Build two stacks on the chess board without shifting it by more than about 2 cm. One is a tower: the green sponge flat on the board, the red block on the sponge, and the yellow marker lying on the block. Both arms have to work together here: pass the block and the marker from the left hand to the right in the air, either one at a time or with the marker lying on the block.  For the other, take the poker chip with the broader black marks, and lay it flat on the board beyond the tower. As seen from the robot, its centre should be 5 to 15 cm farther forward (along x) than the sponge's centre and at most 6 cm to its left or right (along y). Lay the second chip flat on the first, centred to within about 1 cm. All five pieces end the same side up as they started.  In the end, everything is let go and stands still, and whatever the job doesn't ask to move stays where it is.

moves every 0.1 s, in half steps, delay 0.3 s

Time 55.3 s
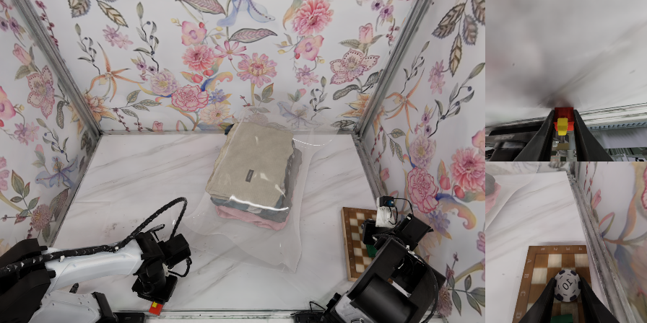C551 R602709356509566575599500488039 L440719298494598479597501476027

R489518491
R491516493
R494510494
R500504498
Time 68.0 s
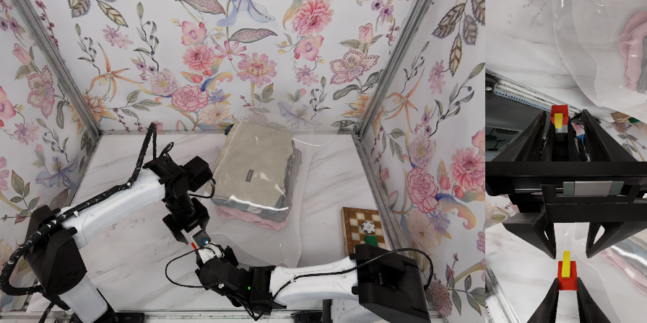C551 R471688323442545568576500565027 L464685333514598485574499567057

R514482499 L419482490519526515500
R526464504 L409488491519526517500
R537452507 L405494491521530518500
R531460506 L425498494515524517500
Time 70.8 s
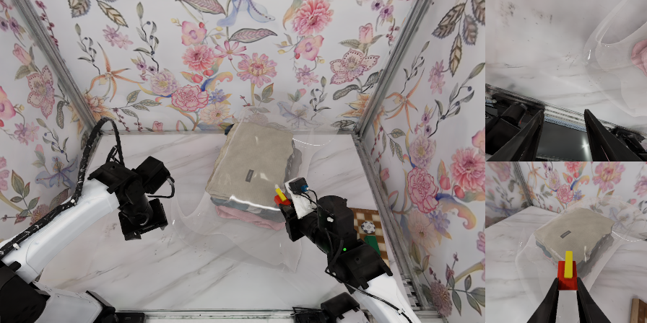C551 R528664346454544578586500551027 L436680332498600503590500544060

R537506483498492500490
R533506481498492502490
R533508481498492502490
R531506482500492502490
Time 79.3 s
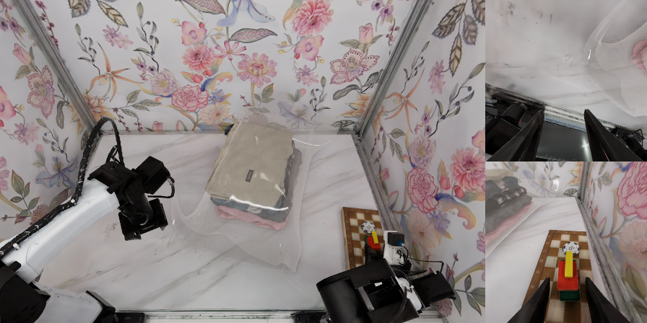C551 R598705335501544590600501498053 L436680332498600503590500544060

R498464478504494500500
R495462480504494500500
R491460481506492502500
R489456483506492502500
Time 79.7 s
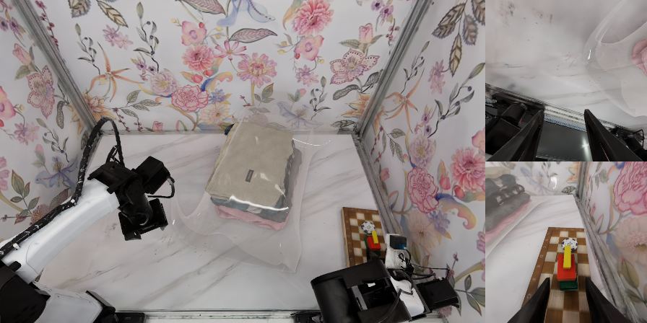C551 R598704331503546589600501496053 L436680332498600503590500544060

R489452485506494502500
R489446487506494502500
R487442487506494502500
R489434489508496503500
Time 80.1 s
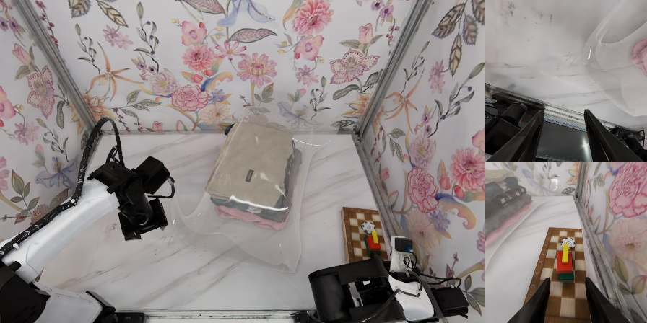C551 R599700328503547588600500497053 L436680332498600503590500544060

R487428493508496505500
R488430495508496505500
R488434497508496505500
R488454499506498506500
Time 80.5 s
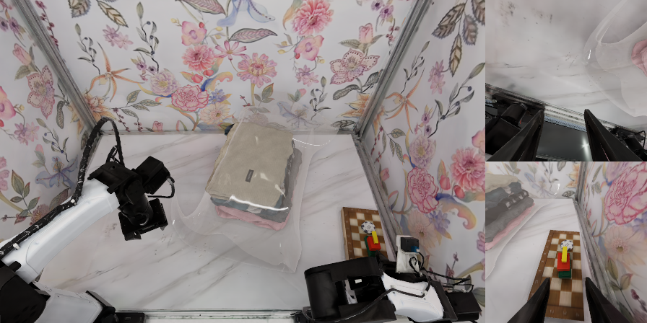C551 R600693325503547588600499498053 L436680332498600503590500544060

R486468501506498506500
R488478501506498506500
R494480502506498504500
R498480502508498501500
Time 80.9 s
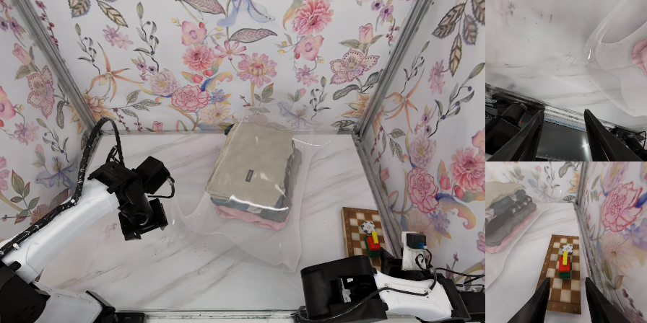C551 R599687324502547588600499499053 L436680332498600503590500544060

R500480502508500501500
R500482502506500502500
R498488502
R498494502
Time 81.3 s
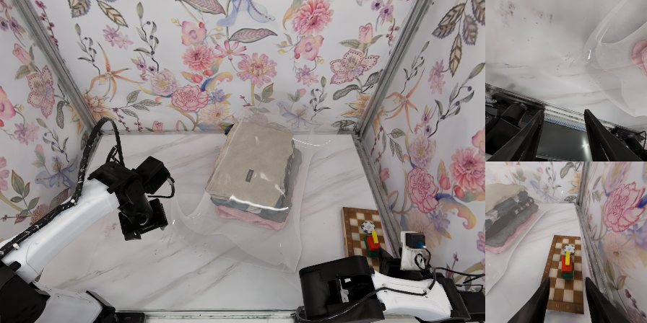C551 R598686324501546589600500499053 L436680332498600503590500544060

hold
hold
hold
hold
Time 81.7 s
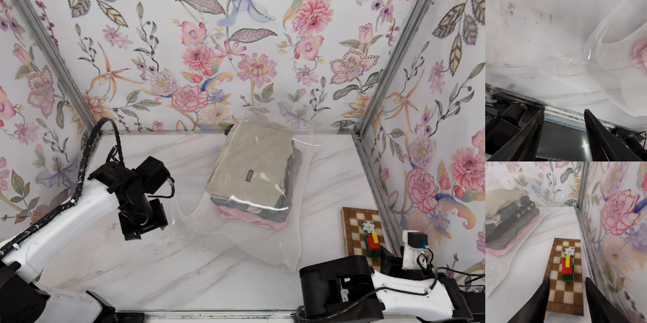C551 R598684325500544590600501499053 L436680332498600503590500544060

hold
hold
hold
hold
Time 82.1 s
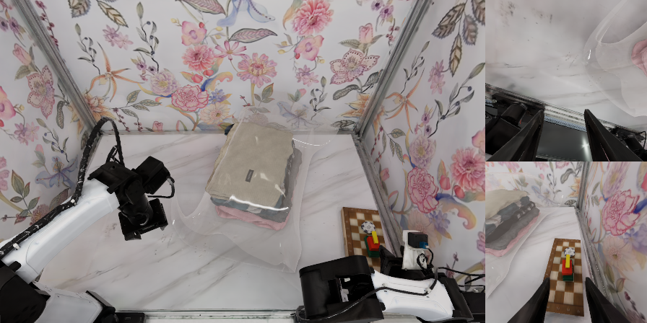C551 R598684325500544590600501499053 L436680332498600503590500544060

hold
hold
hold
hold
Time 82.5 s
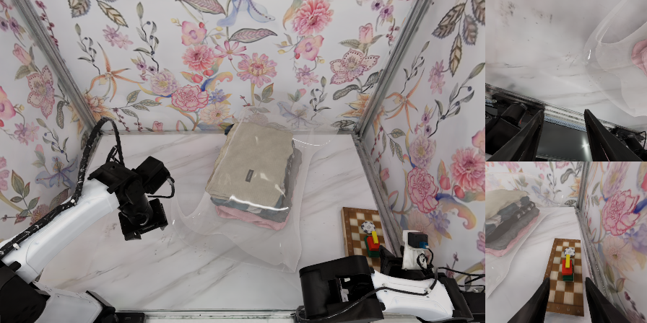C551 R598684325500544590600501499053 L436680332498600503590500544060

hold
hold
hold
hold
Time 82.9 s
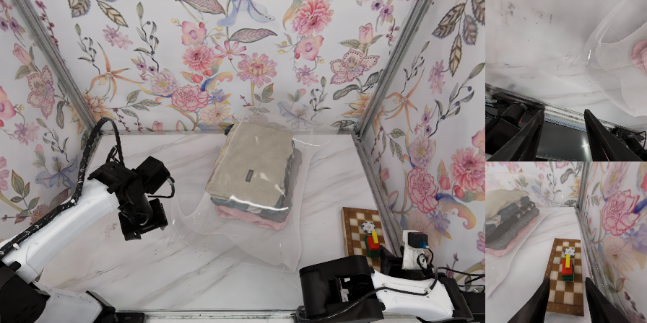C551 R598684325500544590600501499053 L436680332498600503590500544060

done
